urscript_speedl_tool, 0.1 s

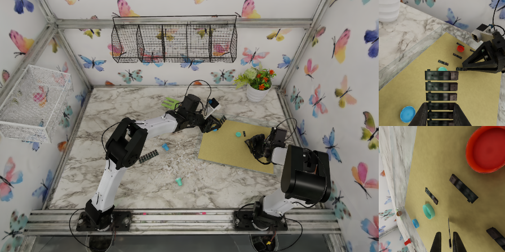R 285 841 483, -30 68 67, 27 73 -63, 13. L 128 766 538, 87 47 14, 29 -26 -92, 31. Camera 878, 0 82 57, 100 0 0

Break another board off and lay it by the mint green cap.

speedl(in_tool([-0.033, -0.019, -0.087, 0.07, -0.02, -0.37]), a=5) # right
rq_move(210) # right
speedl(in_tool([0.000, 0.000, 0.000, 0.00, 0.00, 0.00]), a=5) # left
rq_move(200) # left
